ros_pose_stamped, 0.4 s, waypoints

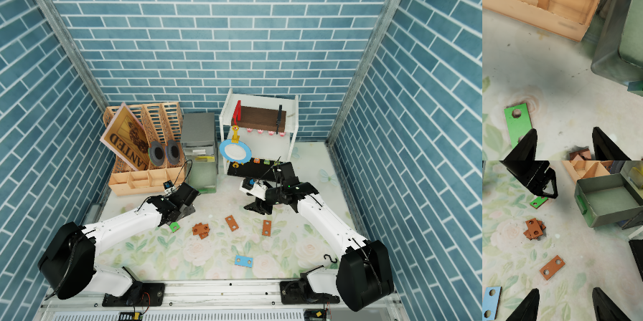R 267 -97 183, 21 75 -63, 97 -22 6, 54. L 291 169 87, 52 12 -84, 41 -90 13, 55. Camera -128 -60 894, 64 -1 -77, -1 -100 1
right_pose: {position: {x: 0.2674, y: -0.0965, z: 0.1832}, orientation: {x: -0.696, y: -0.574, z: -0.352, w: 0.248}}
right_gripper: {position: 0.0537}
left_pose: {position: {x: 0.2906, y: 0.1694, z: 0.0868}, orientation: {x: 0.934, y: 0.222, z: 0.280, w: 0.001}}
left_gripper: {position: 0.0551}

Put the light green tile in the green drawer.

right_pose: {position: {x: 0.1588, y: -0.1009, z: 0.0971}, orientation: {x: -0.781, y: -0.613, z: -0.099, w: 0.074}}
right_gripper: {position: 0.0543}
left_pose: {position: {x: 0.2518, y: 0.2134, z: 0.0678}, orientation: {x: 0.942, y: 0.335, z: 0.002, w: 0.002}}
left_gripper: {position: 0.0545}
